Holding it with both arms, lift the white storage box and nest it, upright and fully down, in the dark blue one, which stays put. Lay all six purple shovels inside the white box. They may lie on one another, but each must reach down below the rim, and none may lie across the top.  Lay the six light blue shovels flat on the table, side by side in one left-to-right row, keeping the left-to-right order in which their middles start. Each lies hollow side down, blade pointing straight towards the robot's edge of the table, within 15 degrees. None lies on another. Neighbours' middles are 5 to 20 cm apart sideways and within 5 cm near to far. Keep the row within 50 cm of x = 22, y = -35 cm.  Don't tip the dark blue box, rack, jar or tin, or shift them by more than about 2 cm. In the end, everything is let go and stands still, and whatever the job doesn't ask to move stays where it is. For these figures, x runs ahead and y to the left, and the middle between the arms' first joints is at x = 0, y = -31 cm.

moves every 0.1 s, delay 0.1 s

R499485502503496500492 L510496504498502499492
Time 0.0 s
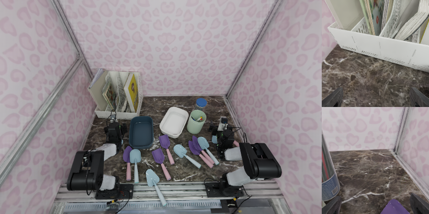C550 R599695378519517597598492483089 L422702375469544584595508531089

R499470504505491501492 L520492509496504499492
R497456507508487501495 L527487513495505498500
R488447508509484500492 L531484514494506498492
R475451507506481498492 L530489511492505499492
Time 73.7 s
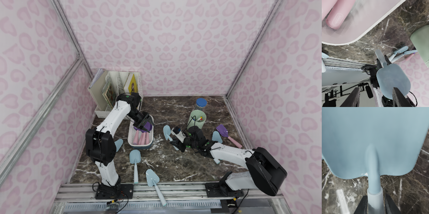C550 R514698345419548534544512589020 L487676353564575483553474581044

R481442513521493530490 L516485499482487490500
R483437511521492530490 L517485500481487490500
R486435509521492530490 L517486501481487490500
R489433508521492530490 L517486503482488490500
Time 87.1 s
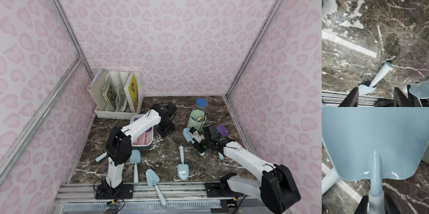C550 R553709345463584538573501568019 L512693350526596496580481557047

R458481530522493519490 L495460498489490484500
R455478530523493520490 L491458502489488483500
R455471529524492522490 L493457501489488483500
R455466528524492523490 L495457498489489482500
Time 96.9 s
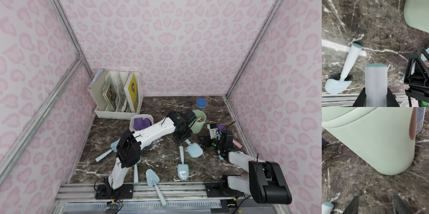C550 R570711359452558566587540528041 L540695342532595508584468544023

R527514491473508488500 L525531498522512513490
R524513486471506487500 L525530498523512513490
R523514482470504486500 L525530499523512513490
R523515475469503485500 L524530500523513512490
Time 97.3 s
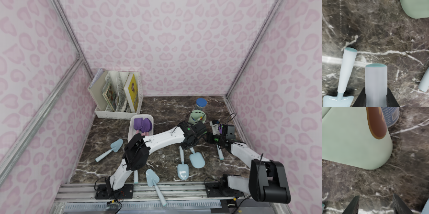C550 R577711360464575555593535513041 L546704337521595522593473527023

R523514471469502485500 L524530501524513512490
R524512468469501484500 L522530503524512512490
R526510466470500484500 L521532503524512513490
R530507465471500484500 L515534507518509510490
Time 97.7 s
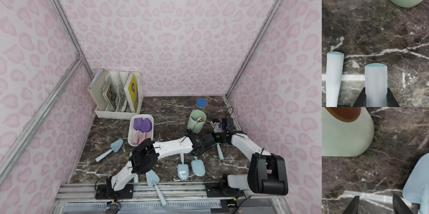C550 R583713355477591535597523503041 L552712334515592537598481509023

R531505465473500485500 L511532511513505506490
R527503470477500487500 L507525514509502503490
R523502473481500489500 L503522511506501502490
R520501476484500492500 L501521508504500503490
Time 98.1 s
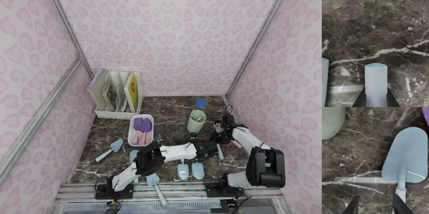C550 R590713349490598517599511499041 L556717335515589543598483503023

R519500480486500493500 L499521507504500503490
R517499483488500494500 L499519507503500503490
R514498486489500495500 L499519506503500504490
R512498487490500496500 L499518506503500504490
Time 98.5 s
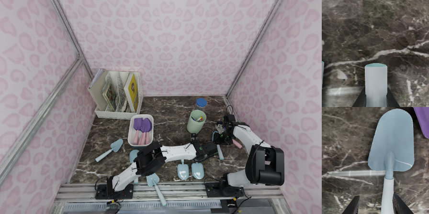C550 R595713346495599510600505496041 L556719335515589544598482502023

R512499487490500496500 L499519506503500504490
R512499487490500496500 L499518506503500503490
R510499488491499497500 L498517506503500503490
R507499490493499498500 L498517506503500504490
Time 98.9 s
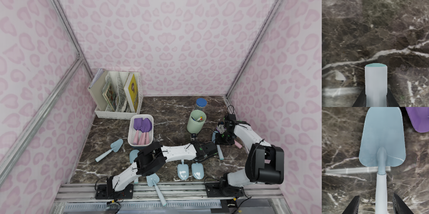C550 R597713345498600505600502495041 L556720335515589544598482502023

R505499492494499499500 L498515506503500504490
R504499493494499499500 L498514506503500504490
R503499493495499499500 L498514506503500504490
R503500494495499499500 L498512505502500503490
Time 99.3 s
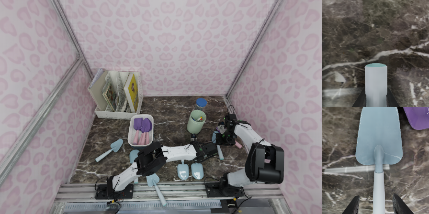C550 R598712344499600504600501495041 L556722335513589545599484502023

R503500494496499499500 L499507504
R502500495497499500500 L501500503
R501500497 L500500502
hold
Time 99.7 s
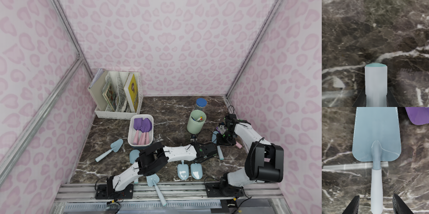C550 R599712343499600500600501496041 L555724336512588546599485502023

hold
hold
hold
R501514501 L500500501500500500518
R502529501 L500500501500499500518
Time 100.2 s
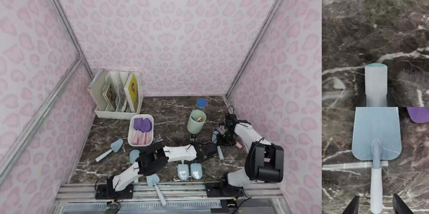C550 R599713343499600500600501496041 L555724336512588546599485502024

R501537500 L499497500500499500522
R500539498 L497495497499500501508
R500529502 L496483493499500501505
R501521504503500500500 L495471488
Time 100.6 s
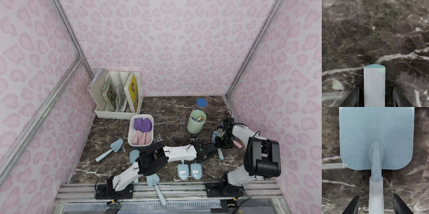C550 R599723342499600498600501496041 L555723337512588546599485502047

R500514503503500500492 L496462487
R500511500502500500492 L497454488
R499508498501500500463 L496451491497497494500
R499506496500500500467 L495449494493494491500
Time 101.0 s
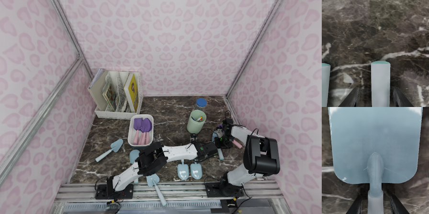C550 R599725344500600501600501496020 L553719335509589545599489503047

R499504496499500500482 L492451499490492488500
R499502495499500500482 L492454502487491487500
R499489495499500500482 L488458506485490487500
R499476495 L489459506485491487500
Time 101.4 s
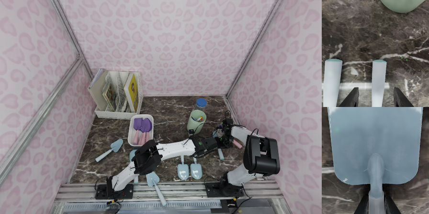C550 R599725343499600500600501496020 L551709338512591539597482513047

R494468497507500501490 L489460504484491486500
R489465501517499502490 L490460502484492486500
R484465503523498504490 L490459502484492485500
R480470505524498506490 L490459503485492485500
